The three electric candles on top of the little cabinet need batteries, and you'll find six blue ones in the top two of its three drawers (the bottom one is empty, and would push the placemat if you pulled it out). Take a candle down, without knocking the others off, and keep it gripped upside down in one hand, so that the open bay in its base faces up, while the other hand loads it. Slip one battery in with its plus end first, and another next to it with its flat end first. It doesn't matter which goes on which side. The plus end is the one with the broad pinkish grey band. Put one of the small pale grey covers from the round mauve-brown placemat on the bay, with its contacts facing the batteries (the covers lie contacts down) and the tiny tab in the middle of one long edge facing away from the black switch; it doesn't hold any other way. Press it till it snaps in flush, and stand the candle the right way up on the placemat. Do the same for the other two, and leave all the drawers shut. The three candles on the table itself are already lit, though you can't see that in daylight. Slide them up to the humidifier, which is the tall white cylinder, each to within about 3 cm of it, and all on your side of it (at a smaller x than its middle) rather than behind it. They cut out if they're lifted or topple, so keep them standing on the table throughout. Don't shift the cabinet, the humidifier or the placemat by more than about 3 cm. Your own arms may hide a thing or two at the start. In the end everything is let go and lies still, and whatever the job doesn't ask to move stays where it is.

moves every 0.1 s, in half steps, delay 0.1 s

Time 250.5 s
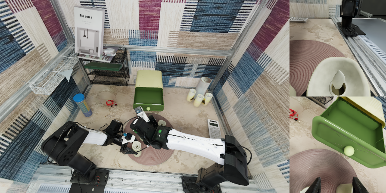C549 R505653347496547588592467522047 L494685310592524468468494405052

R510494559527546568500 L499510514510496497490
R506494562521532552500 L499508512508496499490
R507494566518522538500 L499508512506496499490
R509488588515516527500 L499508512506496499535
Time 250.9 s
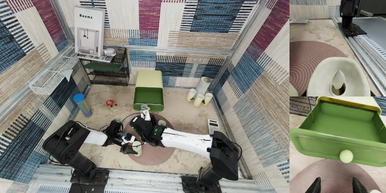C549 R505657354501542591599488504047 L494686310592524468468497405052

R510488601512510519500 L499508512506496499535
R508482616509506513500 L497508510504498502529
R500466625511502513500 L499506506
R497454627512500515500 L498504504
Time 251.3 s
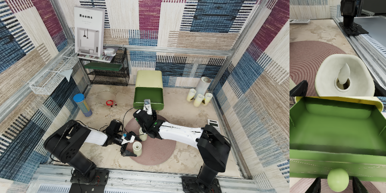C549 R509662369507542591600492496047 L494686311592524470469499405085

R497454627511500513500
R500454625513500511500
R502456620513500511500 L502498504
R502456598513500511500 L502496504
